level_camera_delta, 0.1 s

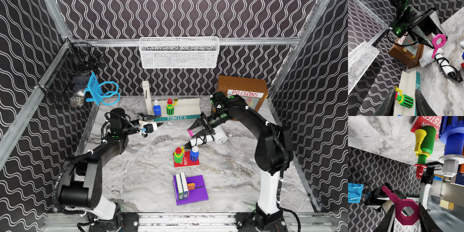R 79 691 455, -85 46 -27, 40 21 -89, 33. L -72 654 496, 91 11 39, 18 75 -64, 30. Camera 888, -1 78 62, 100 1 0

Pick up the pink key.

R473477510491502516489 L518520493505511504501
